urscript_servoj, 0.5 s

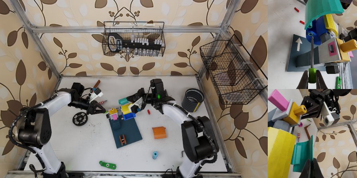R joints 19 98 65 1 -52 -96, 373 -30 214, 22 92 -32, 41 21 89, 5. L joints -6 107 75 -52 60 44, 334 120 148, -4 -86 -50, -79 -28 55, 12. Camera -112 -78 901, 63 3 -78, 2 -100 -2
servoj([0.3360, 1.7098, 1.1383, 0.0118, -0.9124, -1.6774]) # right
rq_move(241) # right
servoj([-0.1088, 1.8611, 1.3087, -0.9149, 1.0398, 0.7690]) # left
rq_move(223) # left

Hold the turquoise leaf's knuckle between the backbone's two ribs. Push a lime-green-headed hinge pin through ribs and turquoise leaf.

servoj([0.3392, 1.6987, 1.0899, 0.0611, -0.9085, -1.6467]) # right
rq_move(255) # right
rq_move(255) # left
